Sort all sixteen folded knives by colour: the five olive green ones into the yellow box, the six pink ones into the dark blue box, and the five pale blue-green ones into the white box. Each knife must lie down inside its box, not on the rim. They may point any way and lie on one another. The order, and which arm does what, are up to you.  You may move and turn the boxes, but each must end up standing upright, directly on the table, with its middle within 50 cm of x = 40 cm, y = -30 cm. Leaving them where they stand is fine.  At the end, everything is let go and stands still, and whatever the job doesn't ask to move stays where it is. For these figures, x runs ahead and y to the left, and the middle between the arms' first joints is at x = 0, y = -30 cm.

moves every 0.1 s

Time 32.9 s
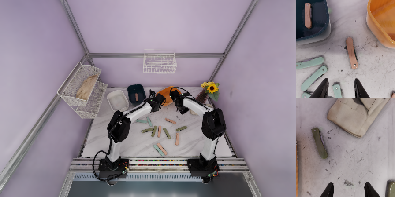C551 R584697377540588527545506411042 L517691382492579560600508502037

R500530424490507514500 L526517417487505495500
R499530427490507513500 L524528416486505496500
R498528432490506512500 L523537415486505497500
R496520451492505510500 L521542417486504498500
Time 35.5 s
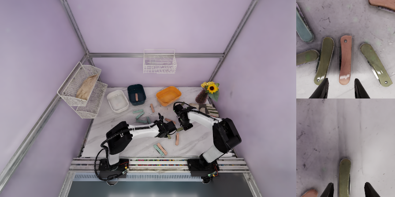C551 R585709348529595510537498407042 L531708336503591541599502489037

L501498501
hold
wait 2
R498513502 L502513501
R496526504500502500500 L503526501501501499500
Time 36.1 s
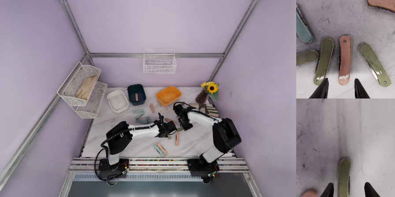C551 R585710348529595510537498407042 L531709336503591541599501489037

R495531504 L503532501
R494532505 L500533500
R494525506 L501524500
R494519506 L502517501
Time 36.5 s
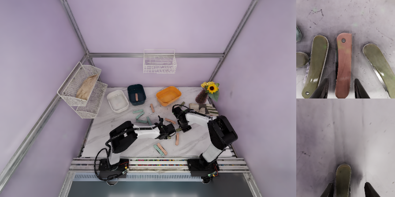C551 R585717348530595509536497407042 L531717336503591541599501489037

R495516505 L500514500
R497515502 L498515499
R498516500 L496517498
R498516499 L496517498
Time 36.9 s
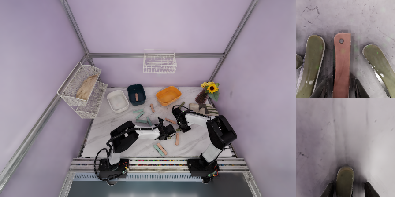C551 R585719348529595510535499406042 L532719336504591542599500489037

R498514500500501500460 L496514498500501501463
R498513500500501500460 L496512498500501501463
R499513496498501499480 L495512497499501501479
R498512496498500500480 L495512497499501502479
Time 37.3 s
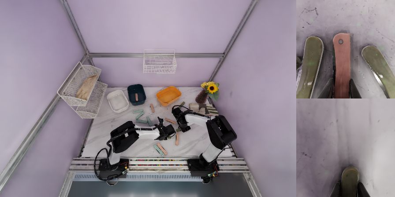C551 R585720349529595512535501406022 L532720337505590543599499489022

R499512496498500500480 L494513496499501502479
R498496499 L496495498
R497480501 L498478499
R497467501 L498465499
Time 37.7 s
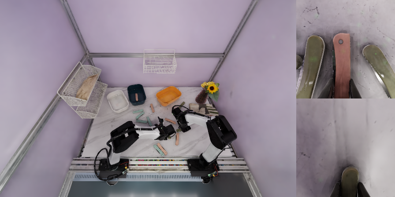C551 R585718348530595510535499406022 L532719336504591542599501489022

R496456503 L499452500
R497466501 L499459500
R499481497 L496470499
R500495495497500499490 L495484499
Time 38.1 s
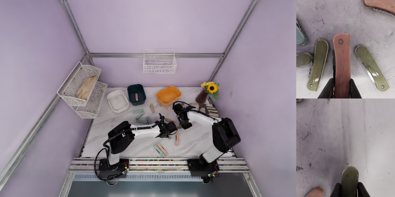C551 R584708349529595512535501406022 L533710337504591541599501489022

R499499497 L496489499
R497499501 L498489500
R496499502 L500489501
R496499503 L501488501
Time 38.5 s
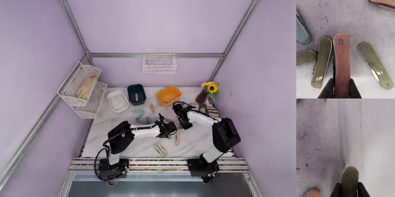C551 R584708349530595510535499407022 L531710336502591541599503489022

R497500502 L502489502
R498502501 L502493502
R499503500 L501497501
R499502500
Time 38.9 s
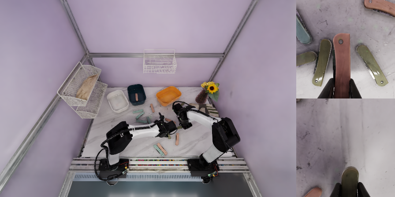C551 R584708349530595510535499406022 L532707336504591542599501488022

hold
hold
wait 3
R498494506500498500490
R496488512501496499490
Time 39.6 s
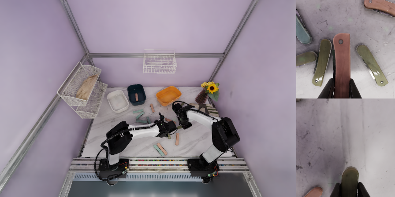C551 R583707350529595511535500406022 L532707336504591542599501488022

R489470534504486497490
R484455552506477495490
R480450568508469492490 L497489506501500498490
R481452574509465489490 L495477512502499497490
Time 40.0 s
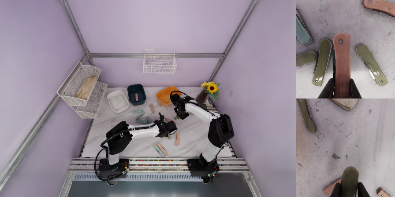C551 R576695365525594522549507413022 L532707336504591542599501488022

R483472574508463486490 L483462532503498497490
R484488575508462485490 L473451552503496498490
R483499578510461485490 L464466568502496501490
R480500584512461486490 L461487571501497504490
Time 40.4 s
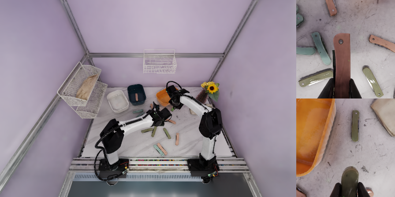C551 R568689387523590537577506437022 L525694351506588546600497494022

R478495591515461488490 L460505568499499505490
R476491595517461490490 L463512567499501505490
R474491593517461491490 L468512571500501502490
R472493590516461492490 L471508575502501500490
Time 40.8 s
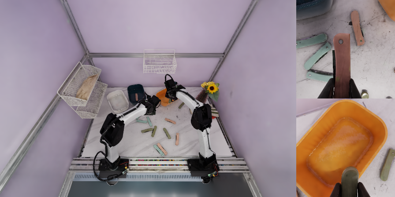C551 R560691416512583555596503474022 L508694376497589546600502501022

R476504573513467493490 L472505577503501499490
R480514556511473495490 L472505579504501499490
R489530532507482496490 L471506578503501499490
R493539521507489499490 L470508578503500499490
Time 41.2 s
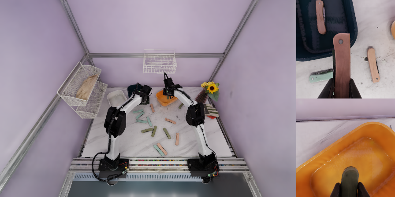C551 R555698430503580560600498497022 L496693401496586550600502506022

R496544516506494500490 L469511577503500499490
R498547514506496501490 L467514574501500499490
R498530517507498502490 L469529566500500500490
R498520516507498503490 L471542559499500500490
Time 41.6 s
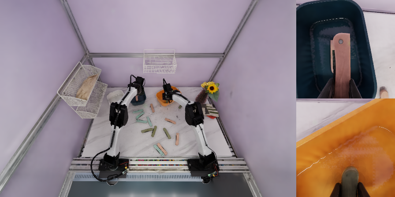C551 R554713430502581559600497501022 L484694426494583555600500510022

R499507516507499503490 L482559535496501500490
R500503513506499502490 L492568519495502500490
R502500511506499502522 L499558506495502500490
R502497510505499502522 L504544506498502499490
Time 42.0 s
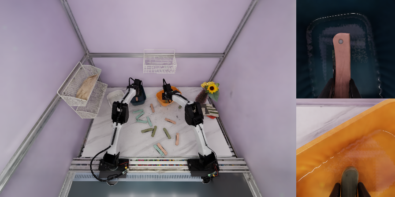C551 R554713431501579561600498501032 L479709431492586550599503510022

R502486509506499502519 L505529507
R502473509507499502500 L504521507
R500453492507497503500 L504514507501501498521
R499433475507495503500 L504510506501501498521
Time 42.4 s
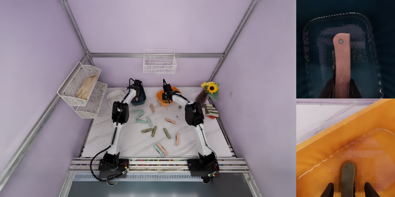C551 R554712429501580560600498502042 L479710432493586551599503510032

R497424450505492502500 L504503505502501498518
R495421437504490503500 L504497506502501498500
R489441426501487502500 L508467502504500497500
R488465420498486501500 L513438498507500496500
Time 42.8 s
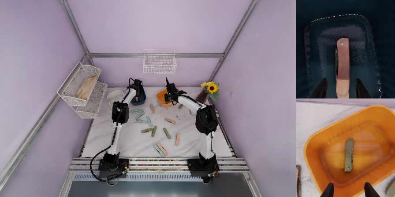C551 R554692408495580560599499510042 L479708432493585552599502510041

R491493419495487499500 L531430480506497496500
R493510419493487499500 L547430462505495496500
R493517421494488500500 L561452448503492497500
R492518422495488501500 L564479441500490497500
